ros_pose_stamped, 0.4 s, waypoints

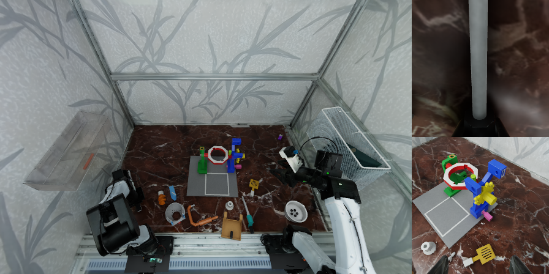R 239 -237 276, 62 57 -54, 68 -73 0, 58. L 190 410 13, 8 4 -100, 47 -88 0, 22. Camera -111 61 894, 64 -1 -77, -1 -100 0
right_pose: {position: {x: 0.2389, y: -0.2374, z: 0.2761}, orientation: {x: -0.818, y: -0.321, z: -0.445, w: 0.173}}
right_gripper: {position: 0.0577}
left_pose: {position: {x: 0.1896, y: 0.4098, z: 0.0135}, orientation: {x: -0.969, y: -0.241, z: -0.046, w: 0.011}}
left_gripper: {position: 0.0219}

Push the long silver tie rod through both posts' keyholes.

right_pose: {position: {x: 0.2366, y: -0.2366, z: 0.2886}, orientation: {x: -0.826, y: -0.313, z: -0.432, w: 0.180}}
right_gripper: {position: 0.0498}
left_pose: {position: {x: 0.1820, y: 0.3973, z: 0.0499}, orientation: {x: -0.969, y: -0.242, z: -0.047, w: 0.004}}
left_gripper: {position: 0.0000}
